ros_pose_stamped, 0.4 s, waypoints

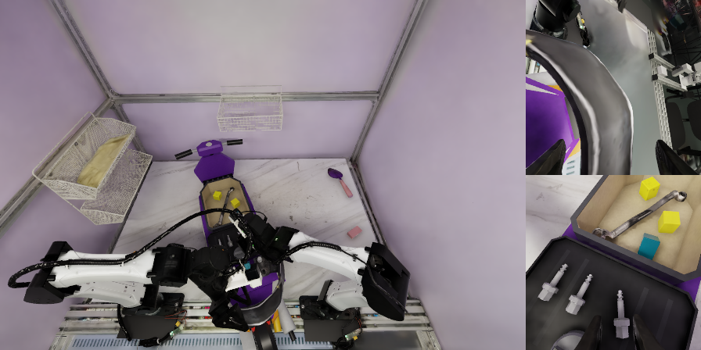R 199 -1 140, 46 52 -72, 75 -66 0, 29. L -49 -35 209, -45 -70 -56, -79 1 62, 74. Camera -142 -89 869, 65 2 -76, 2 -100 -1
right_pose: {position: {x: 0.1987, y: -0.0012, z: 0.1402}, orientation: {x: -0.845, y: -0.380, z: -0.342, w: 0.156}}
right_gripper: {position: 0.0285}
left_pose: {position: {x: -0.0488, y: -0.0354, z: 0.2089}, orientation: {x: 0.702, y: -0.536, z: 0.037, w: 0.468}}
left_gripper: {position: 0.0741}

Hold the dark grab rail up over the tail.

right_pose: {position: {x: 0.1686, y: -0.0394, z: 0.1665}, orientation: {x: -0.949, y: -0.172, z: -0.243, w: 0.102}}
left_pose: {position: {x: -0.0593, y: -0.0538, z: 0.1938}, orientation: {x: 0.707, y: -0.534, z: 0.045, w: 0.462}}
left_gripper: {position: 0.0745}
